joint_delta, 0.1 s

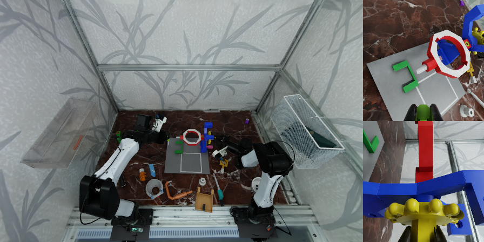R joints 5 113 33 83 -53 -87, 384 -136 139, 54 84 2, -1 -2 100, 24. L joints -13 82 68 -35 30 -3, 348 134 211, 42 -62 -66, -48 -77 41, 13. Camera -111 61 894, 64 -1 -77, -1 -100 0

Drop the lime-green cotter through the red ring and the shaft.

R500500500500500500476 L472534526617541548487
